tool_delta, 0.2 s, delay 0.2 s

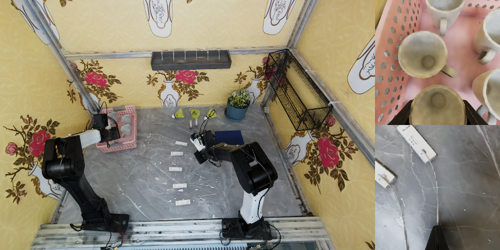R 42 861 494, -33 85 42, 79 0 61, 1. L -459 815 602, -19 80 57, 95 0 31, 61. Camera 878, -2 77 63, 100 3 0

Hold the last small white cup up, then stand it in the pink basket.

R500500500500500500499 L503500499500501500497
